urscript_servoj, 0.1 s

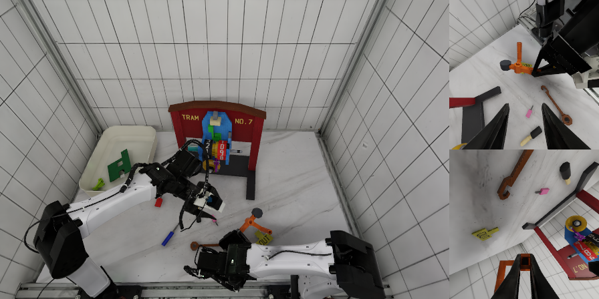R joints 81 79 47 -56 51 -47, 163 -111 114, 77 -10 -63, 53 65 55, 12. L joints -43 95 78 -44 40 72, 218 -39 180, -17 -72 -67, -85 45 -27, 50. Camera -120 -62 880, 64 0 -76, 0 -100 0
servoj([1.4206, 1.3778, 0.8284, -0.9837, 0.8880, -0.8286]) # right
rq_move(222) # right
servoj([-0.7424, 1.6638, 1.3649, -0.7754, 0.6998, 1.2505]) # left
rq_move(117) # left

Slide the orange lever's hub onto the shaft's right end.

servoj([1.4741, 1.4559, 0.8997, -0.8876, 0.9406, -0.9686]) # right
rq_move(255) # right
rq_move(114) # left
